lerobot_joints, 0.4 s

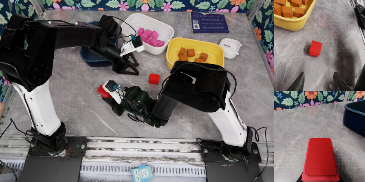R joints 68 129 45 65 6 1, 207 152 18, 45 83 -32, 88 -47 0, 32. L joints -23 107 67 -33 50 50, 298 38 89, -14 -77 -62, -97 -3 25, 52. Camera -133 20 693, 48 2 -88, 3 -100 0
{"right_j1.pos": 67.8, "right_j2.pos": 128.6, "right_j3.pos": 45.3, "right_j4.pos": 65.2, "right_j5.pos": 5.9, "right_j6.pos": 1.3, "right_grip.pos": 33, "left_j1.pos": -22.7, "left_j2.pos": 107.1, "left_j3.pos": 67.3, "left_j4.pos": -32.6, "left_j5.pos": 49.7, "left_j6.pos": 49.7, "left_grip.pos": 54}

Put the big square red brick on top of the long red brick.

{"right_j1.pos": 67.8, "right_j2.pos": 128.6, "right_j3.pos": 45.3, "right_j4.pos": 65.2, "right_j5.pos": 5.9, "right_j6.pos": 1.3, "right_grip.pos": 26, "left_j1.pos": -24.9, "left_j2.pos": 111.5, "left_j3.pos": 67.2, "left_j4.pos": -21.1, "left_j5.pos": 54.9, "left_j6.pos": 61.1, "left_grip.pos": 54}
